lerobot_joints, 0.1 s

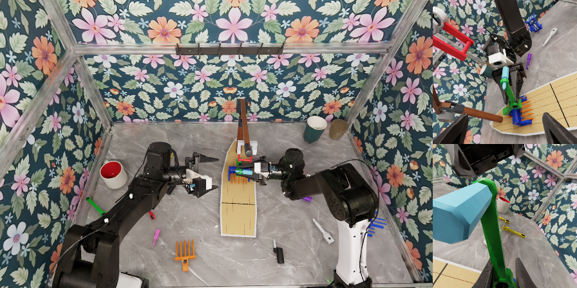R joints 18 122 57 65 -70 -27, 383 -21 140, 4 100 -1, 90 -4 44, 24. L joints -13 83 50 6 62 73, 316 73 228, 19 -95 -23, -67 4 -74, 84. Camera -107 72 900, 63 -1 -78, -1 -100 0
{"right_j1.pos": 17.7, "right_j2.pos": 122.4, "right_j3.pos": 57.0, "right_j4.pos": 64.9, "right_j5.pos": -70.0, "right_j6.pos": -27.2, "right_grip.pos": 25, "left_j1.pos": -13.3, "left_j2.pos": 82.6, "left_j3.pos": 50.2, "left_j4.pos": 6.1, "left_j5.pos": 61.8, "left_j6.pos": 73.0, "left_grip.pos": 88}

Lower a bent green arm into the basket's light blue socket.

{"right_j1.pos": 14.2, "right_j2.pos": 120.9, "right_j3.pos": 53.9, "right_j4.pos": 68.3, "right_j5.pos": -72.8, "right_j6.pos": -26.9, "right_grip.pos": 26, "left_j1.pos": -13.3, "left_j2.pos": 82.6, "left_j3.pos": 50.2, "left_j4.pos": 6.1, "left_j5.pos": 61.8, "left_j6.pos": 73.0, "left_grip.pos": 89}
